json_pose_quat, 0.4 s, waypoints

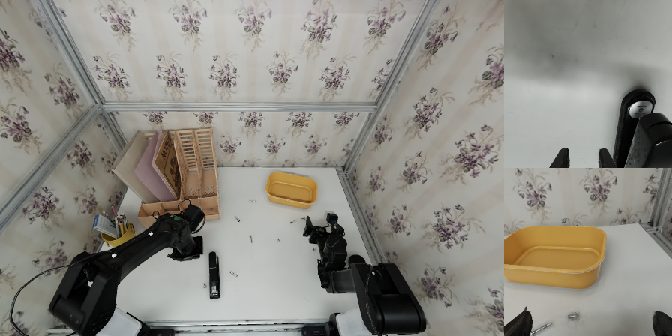R 363 -316 119, 98 -8 -20, -10 -99 -6, 88. L 246 167 68, 0 -9 -100, 15 -98 9, 20. Camera -63 -26 883, 68 -3 -73, -2 -100 2
{"right": {"position": [0.363, -0.316, 0.119], "rotation": [0.006, 0.773, -0.057, 0.632], "gripper": 0.088}, "left": {"position": [0.246, 0.167, 0.068], "rotation": [0.044, 0.996, 0.077, -0.001], "gripper": 0.020}}

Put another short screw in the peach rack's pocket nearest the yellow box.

{"left": {"position": [0.168, 0.137, 0.043], "rotation": [0.095, 0.990, 0.093, -0.042]}}
